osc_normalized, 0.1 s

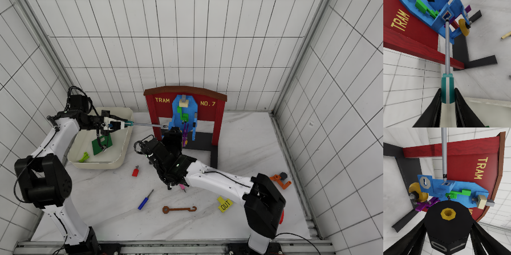R 359 -4 253, 95 -11 -30, 30 -3 95, 70. L 461 229 222, 41 -76 -50, -71 8 -70, 22. Camera -120 -62 880, 64 0 -76, 0 -100 0

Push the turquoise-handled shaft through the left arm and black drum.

[0.000, 0.000, 0.000, 0.000, 0.000, 0.000, 0.38, 0.000, -0.001, 0.004, 0.000, 0.000, 0.000, 1.00]
